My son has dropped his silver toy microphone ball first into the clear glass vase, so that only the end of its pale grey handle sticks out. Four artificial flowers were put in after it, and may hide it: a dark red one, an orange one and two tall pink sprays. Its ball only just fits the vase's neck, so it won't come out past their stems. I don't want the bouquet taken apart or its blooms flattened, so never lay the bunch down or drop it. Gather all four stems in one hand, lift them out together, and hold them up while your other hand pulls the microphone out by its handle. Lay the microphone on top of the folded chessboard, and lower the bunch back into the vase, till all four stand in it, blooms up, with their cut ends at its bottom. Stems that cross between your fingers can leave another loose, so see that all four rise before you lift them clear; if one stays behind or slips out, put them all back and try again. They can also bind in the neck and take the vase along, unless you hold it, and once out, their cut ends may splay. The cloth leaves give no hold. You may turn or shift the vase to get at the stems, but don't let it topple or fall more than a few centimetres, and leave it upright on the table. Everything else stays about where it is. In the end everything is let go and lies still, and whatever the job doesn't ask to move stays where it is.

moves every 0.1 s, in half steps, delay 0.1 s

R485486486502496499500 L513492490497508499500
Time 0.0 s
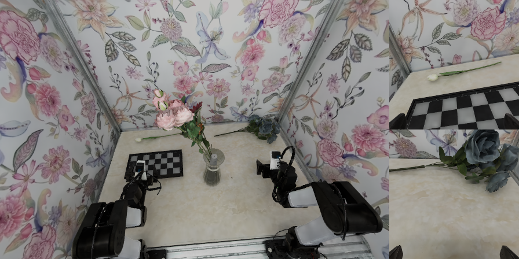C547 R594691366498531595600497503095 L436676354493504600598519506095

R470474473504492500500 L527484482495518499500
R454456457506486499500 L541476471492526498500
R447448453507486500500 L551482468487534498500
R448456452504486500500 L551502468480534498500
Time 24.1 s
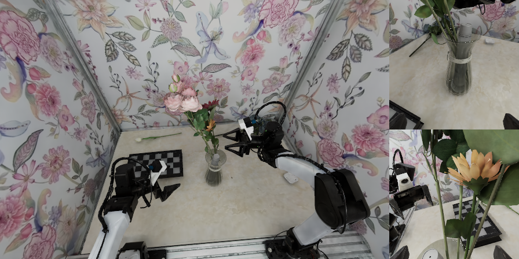C547 R533640358400499506506524597083 L478656328583527550552499415095

R498518501
R498514501
R498510501
R499506498
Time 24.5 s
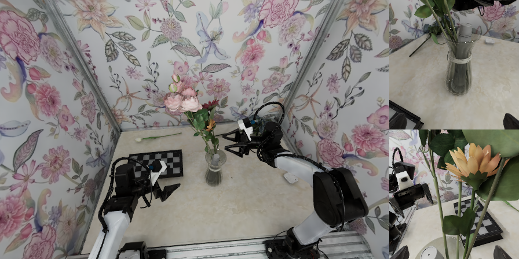C547 R532642358400500505505525597083 L478656328583527550552499415095

R499504498
R499504498
R499504498
R499504498
R499504498
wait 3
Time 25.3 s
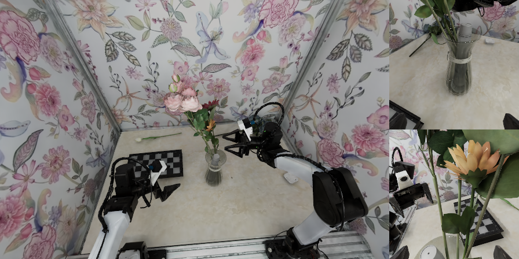C547 R532642358400500505505526596083 L478656328583527550552499415095

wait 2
R476500507500496504500
R450502513501494509500
R426502516502494511500
R418490518504496511500
R443470517509500511500
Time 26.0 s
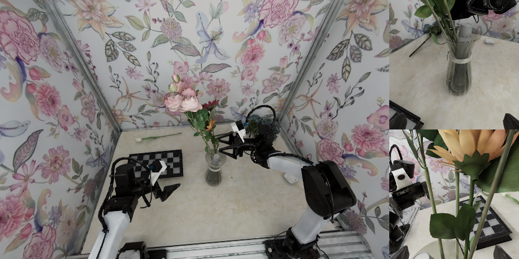C547 R525647359400498501500530595083 L478656328583527550552499415095

R455462517512504509500
R460468514509506507500
R457476514508506505500
R460484512505504504500
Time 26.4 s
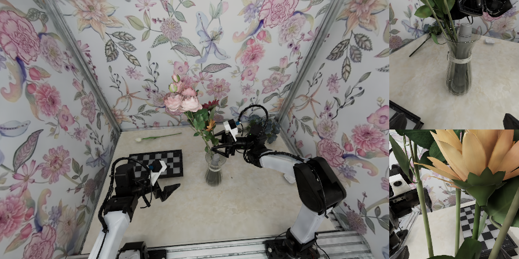C547 R517645359400495500499528596083 L478656328583527550552499415095

R467488515504504502500
R474488515504506502500
R476486514504506502500
R478488510504504502500
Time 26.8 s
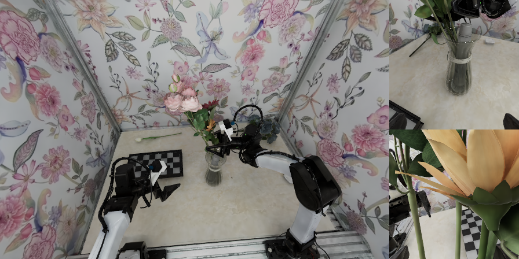C547 R512644360400495500499528596083 L478656328582527550552499415095

R483490510503504501480
R489490509503504501480
R491488505504504500468
R494486501505504501478
